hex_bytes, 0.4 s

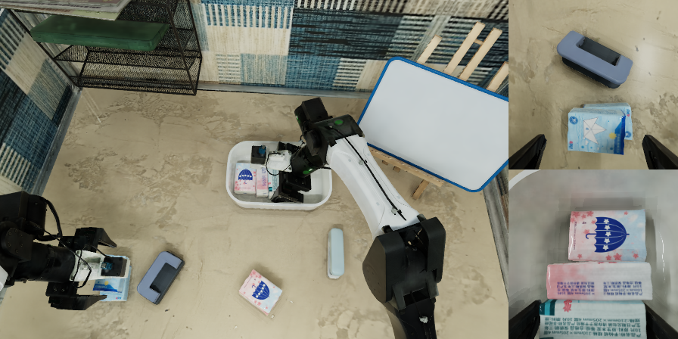R 47 724 308, -54 84 -6, 4 9 100, 92. L -300 664 93, 37 93 4, -6 7 -100, 91. Camera 762, -1 91 42, 100 1 0

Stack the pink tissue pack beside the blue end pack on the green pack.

8088057FC800800800000800800800800800800048
